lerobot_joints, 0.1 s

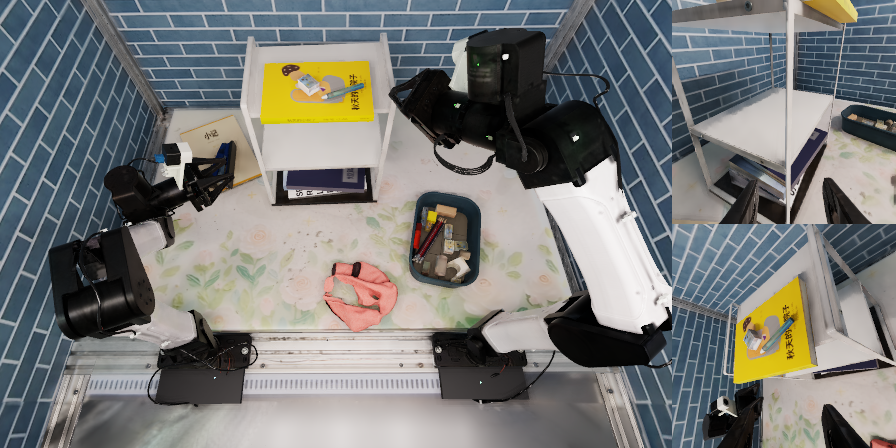R joints 34 81 111 -59 0 55, 311 -101 446, 73 48 -48, -2 -69 -72, 45. L joints 20 88 33 56 79 -2, 345 253 227, 50 -86 0, -86 -50 2, 45. Camera -110 9 845, 46 0 -89, -1 -100 0
{"right_j1.pos": 34.0, "right_j2.pos": 80.6, "right_j3.pos": 110.7, "right_j4.pos": -58.8, "right_j5.pos": 0.3, "right_j6.pos": 55.0, "right_grip.pos": 48, "left_j1.pos": 20.1, "left_j2.pos": 87.8, "left_j3.pos": 33.3, "left_j4.pos": 56.0, "left_j5.pos": 79.4, "left_j6.pos": -2.3, "left_grip.pos": 48}

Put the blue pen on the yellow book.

{"right_j1.pos": 33.9, "right_j2.pos": 81.2, "right_j3.pos": 110.4, "right_j4.pos": -58.4, "right_j5.pos": 0.0, "right_j6.pos": 54.4, "right_grip.pos": 48, "left_j1.pos": 20.1, "left_j2.pos": 87.8, "left_j3.pos": 33.3, "left_j4.pos": 56.0, "left_j5.pos": 79.4, "left_j6.pos": -2.3, "left_grip.pos": 49}
